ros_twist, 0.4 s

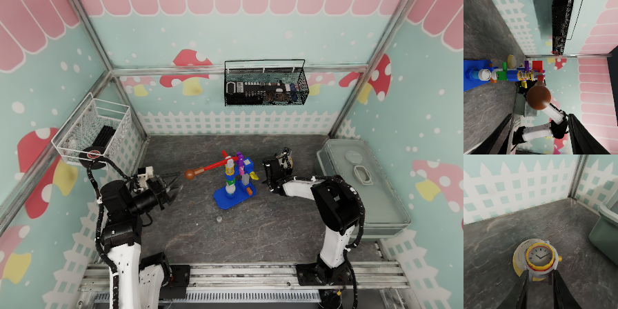R 460 -216 104, 80 -47 -37, -49 -87 3, 26. L 229 221 315, 67 -73 -12, 5 -12 99, 60. Camera -115 47 883, 63 -1 -78, -1 -100 0

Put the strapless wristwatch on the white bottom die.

right_twist: {linear: {x: -0.124, y: 0.045, z: 0.048}, angular: {x: -0.01, y: 0.01, z: 0.28}}
right_gripper: {position: 0.019}
left_twist: {linear: {x: 0.000, y: 0.000, z: 0.000}, angular: {x: 0.00, y: 0.00, z: 0.00}}
left_gripper: {position: 0.060}
